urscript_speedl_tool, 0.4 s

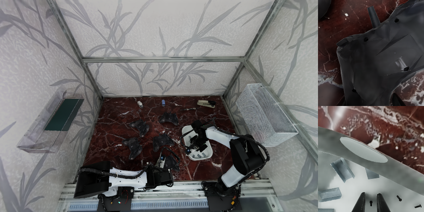R 252 896 326, -11 99 -8, -59 0 80, 14. L 4 889 186, 18 87 46, 93 0 -38, 53. Camera 912, 0 79 62, 100 0 0

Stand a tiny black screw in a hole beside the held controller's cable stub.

speedl(in_tool([0.000, 0.000, 0.000, 0.00, 0.00, 0.00]), a=5) # right
rq_move(221) # right
speedl(in_tool([0.053, -0.003, -0.092, 0.00, -0.01, 0.04]), a=5) # left
rq_move(224) # left
